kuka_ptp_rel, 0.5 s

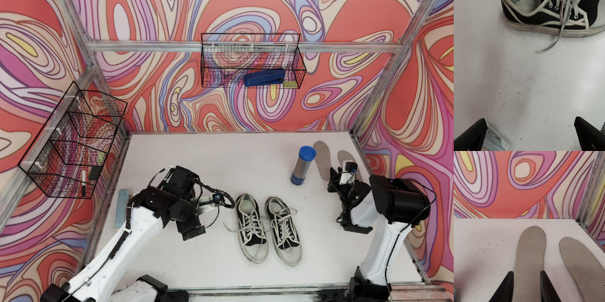R joints -12 120 30 84 -11 -1, 448 -360 85, 99 0 -10, 0 -100 -1, 24. L joints -27 64 58 -61 5 48, 216 181 175, 31 -26 -91, -93 -30 -23, 92. Camera -132 95 884, 65 -2 -76, -2 -100 0

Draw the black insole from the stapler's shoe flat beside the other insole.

R: PTP_REL {A1 -0.82, A2 -15.82, A3 -4.28, A4 -19.15, A5 -0.56, A6 -1.32}
R: GRIP(24.5)
L: PTP_REL {A1 0.00, A2 0.08, A3 0.00, A4 0.00, A5 -0.02, A6 0.00}
L: GRIP(93.1)
